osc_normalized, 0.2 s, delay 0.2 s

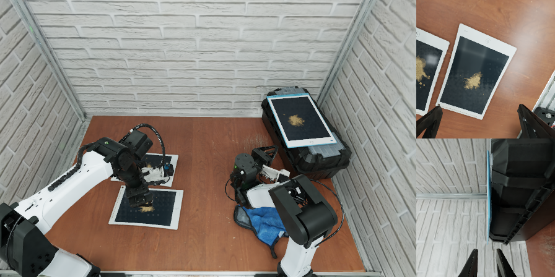R 394 -290 192, 65 -76 0, 0 -1 -100, 21. L 244 145 163, 5 -17 -98, -96 -29 0, 89. Camera -122 -52 885, 63 0 -77, 0 -100 1

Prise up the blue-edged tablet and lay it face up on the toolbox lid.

done
